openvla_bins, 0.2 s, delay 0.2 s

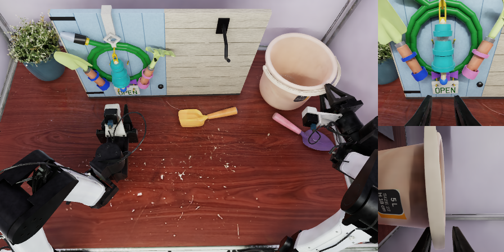R 394 -99 823, -30 -84 45, 10 -50 -86, 25. L -194 -45 805, -6 -90 44, 100 -3 8, 30. Camera 861, 5 -44 -90

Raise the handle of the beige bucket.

126 105 121 109 127 131 70 128 128 128 128 128 128 89
